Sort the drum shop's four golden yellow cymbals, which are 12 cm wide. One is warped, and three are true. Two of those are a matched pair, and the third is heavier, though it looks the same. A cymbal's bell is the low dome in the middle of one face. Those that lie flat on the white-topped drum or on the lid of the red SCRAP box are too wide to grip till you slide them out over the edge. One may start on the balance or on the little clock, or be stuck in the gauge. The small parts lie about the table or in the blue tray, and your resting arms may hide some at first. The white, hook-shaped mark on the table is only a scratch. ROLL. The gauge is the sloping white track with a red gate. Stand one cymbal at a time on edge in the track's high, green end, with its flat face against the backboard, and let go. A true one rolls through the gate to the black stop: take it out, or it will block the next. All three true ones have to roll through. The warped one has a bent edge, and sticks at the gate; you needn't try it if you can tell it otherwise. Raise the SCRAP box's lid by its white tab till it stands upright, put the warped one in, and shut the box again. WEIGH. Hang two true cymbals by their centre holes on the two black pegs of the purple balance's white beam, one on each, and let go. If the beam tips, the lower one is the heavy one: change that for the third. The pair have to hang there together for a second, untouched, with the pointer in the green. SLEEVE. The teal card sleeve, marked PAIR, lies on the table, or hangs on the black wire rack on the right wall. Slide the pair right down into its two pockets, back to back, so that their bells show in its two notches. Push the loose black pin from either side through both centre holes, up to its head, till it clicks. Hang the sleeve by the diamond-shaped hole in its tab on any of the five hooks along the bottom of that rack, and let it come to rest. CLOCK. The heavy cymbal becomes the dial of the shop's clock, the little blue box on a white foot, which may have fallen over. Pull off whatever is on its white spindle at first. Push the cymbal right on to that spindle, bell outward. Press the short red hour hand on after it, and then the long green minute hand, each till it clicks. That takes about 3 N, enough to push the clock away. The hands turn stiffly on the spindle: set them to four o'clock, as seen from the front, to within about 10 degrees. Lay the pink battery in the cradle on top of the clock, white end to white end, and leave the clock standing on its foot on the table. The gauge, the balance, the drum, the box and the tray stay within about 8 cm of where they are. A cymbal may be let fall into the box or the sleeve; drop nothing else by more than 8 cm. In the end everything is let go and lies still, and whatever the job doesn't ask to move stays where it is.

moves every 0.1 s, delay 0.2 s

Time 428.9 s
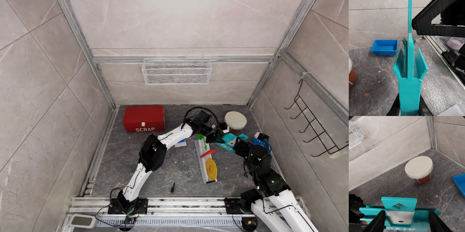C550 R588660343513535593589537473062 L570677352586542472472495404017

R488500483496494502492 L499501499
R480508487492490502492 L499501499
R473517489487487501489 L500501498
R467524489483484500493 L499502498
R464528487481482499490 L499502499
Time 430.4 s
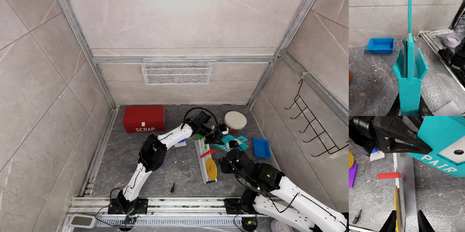C550 R559679322477580555597522508031 L567678351585543468468493406017

R492508481489494499500 L474451504506503493490
R493506486492496500500 L470449500507504492490
R495504489494497500500 L465453497507505492490
R493503489495496500500 L457457497507505492490
R494502492495497500500 L463466498505503494490
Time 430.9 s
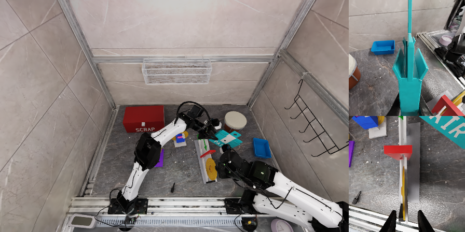C550 R556682316477587544597520513031 L557669354586539466464499407017

R496501494496498501500 L460474494504503494490
R498500495497499501500 L459481491504504495490
R499500495 L453484489504505495490
R499500496 L461482493505504495490
R499499496 L459485490505504495490
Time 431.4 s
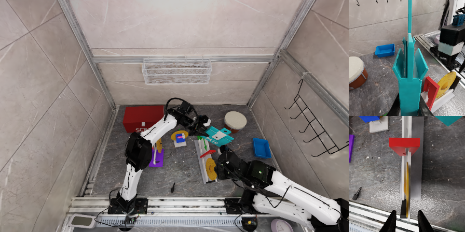C550 R555683315477588541597519515031 L542664356587536466462506408017

R499499496 L458490486505504494490
R499500497 L453493484505504494490
L462491488504503495490
L466494488504503495490
L471498486503503496490
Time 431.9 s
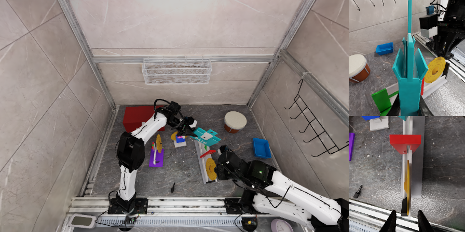C550 R554682314476589540597520515031 L527665356588534467460514409017

L471501485501502496490
L473498488501501497490
L478494489501500497490
L485490489501501497490
L488490489499500498490
